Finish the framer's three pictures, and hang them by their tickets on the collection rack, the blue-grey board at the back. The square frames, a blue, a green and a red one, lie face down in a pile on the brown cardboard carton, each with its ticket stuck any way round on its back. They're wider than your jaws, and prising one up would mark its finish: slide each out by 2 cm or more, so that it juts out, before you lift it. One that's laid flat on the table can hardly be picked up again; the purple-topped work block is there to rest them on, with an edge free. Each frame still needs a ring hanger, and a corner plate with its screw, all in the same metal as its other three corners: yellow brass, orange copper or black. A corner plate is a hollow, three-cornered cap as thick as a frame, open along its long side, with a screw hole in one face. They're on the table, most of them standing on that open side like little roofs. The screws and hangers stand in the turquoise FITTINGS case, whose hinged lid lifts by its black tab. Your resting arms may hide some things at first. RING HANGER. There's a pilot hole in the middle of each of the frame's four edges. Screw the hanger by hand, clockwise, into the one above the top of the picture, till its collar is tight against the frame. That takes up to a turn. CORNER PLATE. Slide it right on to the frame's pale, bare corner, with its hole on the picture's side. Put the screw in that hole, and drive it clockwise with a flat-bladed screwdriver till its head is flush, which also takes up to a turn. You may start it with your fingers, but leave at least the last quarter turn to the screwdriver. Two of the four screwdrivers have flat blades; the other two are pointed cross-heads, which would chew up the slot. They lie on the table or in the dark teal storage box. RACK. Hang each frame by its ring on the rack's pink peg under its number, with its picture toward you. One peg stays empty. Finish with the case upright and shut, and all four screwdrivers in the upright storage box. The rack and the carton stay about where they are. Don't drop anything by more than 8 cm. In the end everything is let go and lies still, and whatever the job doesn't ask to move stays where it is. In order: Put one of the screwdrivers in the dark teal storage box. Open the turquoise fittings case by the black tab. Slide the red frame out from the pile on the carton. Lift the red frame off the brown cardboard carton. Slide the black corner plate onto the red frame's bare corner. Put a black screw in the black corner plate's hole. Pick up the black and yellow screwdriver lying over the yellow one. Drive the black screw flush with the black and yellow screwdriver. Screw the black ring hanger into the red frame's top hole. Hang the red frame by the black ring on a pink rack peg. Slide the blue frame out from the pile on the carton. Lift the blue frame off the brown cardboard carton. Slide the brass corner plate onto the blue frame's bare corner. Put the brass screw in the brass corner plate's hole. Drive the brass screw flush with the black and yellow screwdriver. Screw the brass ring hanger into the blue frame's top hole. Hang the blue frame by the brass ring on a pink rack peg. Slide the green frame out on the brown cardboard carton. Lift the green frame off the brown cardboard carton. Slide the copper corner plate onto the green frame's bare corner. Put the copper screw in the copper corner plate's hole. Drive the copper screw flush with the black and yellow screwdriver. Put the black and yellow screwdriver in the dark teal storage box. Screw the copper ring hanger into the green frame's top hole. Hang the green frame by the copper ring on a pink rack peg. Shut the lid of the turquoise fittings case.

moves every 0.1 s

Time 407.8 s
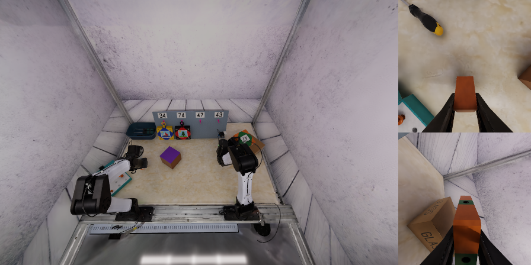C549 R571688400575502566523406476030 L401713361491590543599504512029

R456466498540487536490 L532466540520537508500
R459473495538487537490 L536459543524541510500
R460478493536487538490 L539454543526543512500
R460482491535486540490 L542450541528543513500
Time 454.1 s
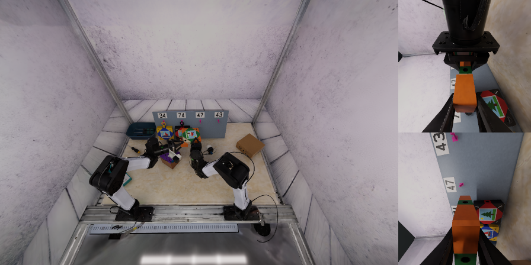C549 R495679390496501600488599498030 L474675379588512545488599498029

L502501505
L502502505
L501502505
L500502504
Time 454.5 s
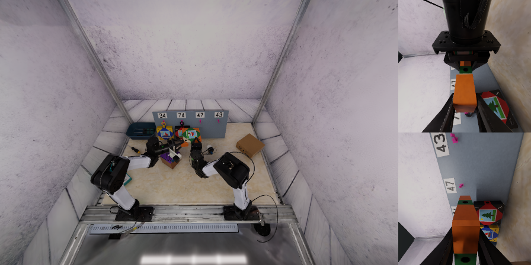C549 R495679390496501600488599498030 L475675380589512544488599498029

L500502503
L499502503
L499502503
L499502503
L499502503
L500502502
L500501502
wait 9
L499502501
L499504501498499500500
L498505501
L498507501
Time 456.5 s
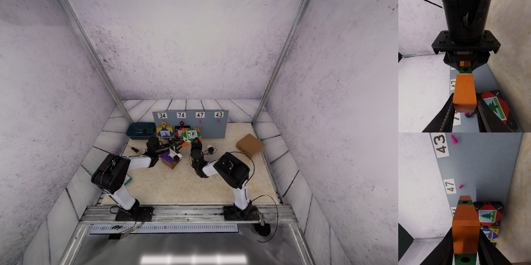C549 R496680390497502600489599498030 L475676380589512545488599498029

L499506501
R499498499 L499505500
R499497499 L499505500
R499497499 L499504500
R499497499 L499504500
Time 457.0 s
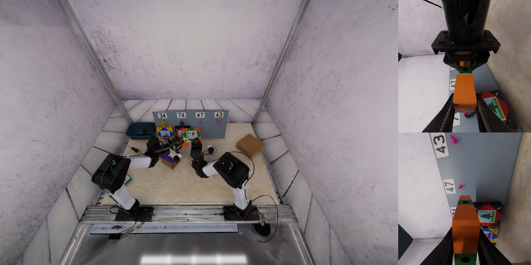C549 R496680390497502600489599498030 L475676380589512545488599498029

R499497499 L499504500
R499497499 L499504500
R499497499 L499504499
R499497499 L499504499
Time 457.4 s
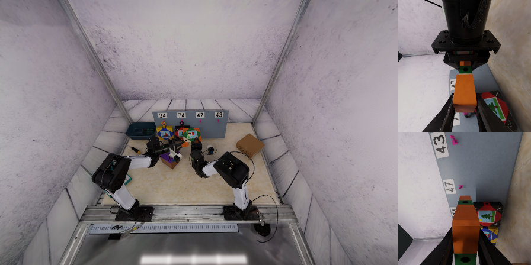C549 R496680390497502600489599498030 L476676381589512545488599497029

R499498499 L499504499
R499497499 L499504499
R499498499 L500503499
R506498501 L501501495499503501500
